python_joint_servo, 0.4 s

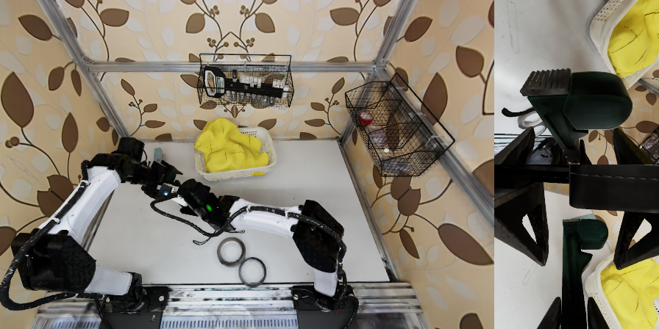R joints 63 107 80 -3 21 -28, 292 151 207, 67 57 -48, 73 -39 57, 24. L joints -4 83 75 -61 30 -65, 319 196 215, 30 -52 -80, 73 -41 54, 75. Camera -125 -55 859, 63 0 -77, -1 -100 0
right.servo_j([1.102, 1.861, 1.391, -0.060, 0.363, -0.494])
right.gripper.move(0.024)
left.servo_j([-0.074, 1.450, 1.309, -1.065, 0.519, -1.135])
left.gripper.move(0.075)

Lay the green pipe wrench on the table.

right.gripper.move(0.000)
left.servo_j([-0.139, 1.432, 1.210, -0.924, 0.487, -1.234])
left.gripper.move(0.074)
